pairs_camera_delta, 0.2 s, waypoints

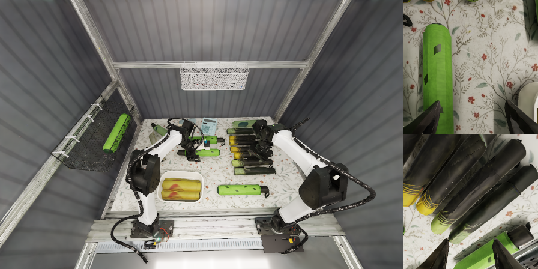R 310 128 743, 5 58 81, 71 56 -44, 51. L -17 124 790, 51 57 64, -3 75 -66, 72. Camera 795, -1 -63 -77

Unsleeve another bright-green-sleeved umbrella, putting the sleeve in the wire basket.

R: position x=-20 y=-4 z=+1 rotation rx=-0.5 ry=-5.3 rz=-9.1 grip=+1 | L: position x=+29 y=-28 z=+33 rotation rx=+1.4 ry=-3.0 rz=+1.1 grip=+1
